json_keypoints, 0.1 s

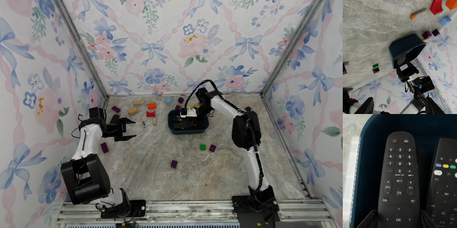R 427 -49 65, -8 51 -85, 100 5 -6, 45. L 332 264 177, 38 -70 -60, 87 6 48, 62. Camera -118 68 882, 61 0 -80, -3 -100 -2
{"right": {"points": [436.2, -110.6, 167.6, 394.6, -50.5, 67.1, 459.1, -47.5, 63.0]}, "left": {"points": [285.9, 348.2, 250.0, 367.8, 267.0, 197.2, 296.1, 261.8, 157.7]}}

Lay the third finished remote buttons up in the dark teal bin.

{"right": {"points": [433.6, -111.5, 174.4, 420.1, -49.4, 72.2, 440.6, -48.6, 72.0]}, "left": {"points": [285.9, 348.2, 250.1, 367.8, 267.0, 197.4, 296.4, 261.8, 157.8]}}
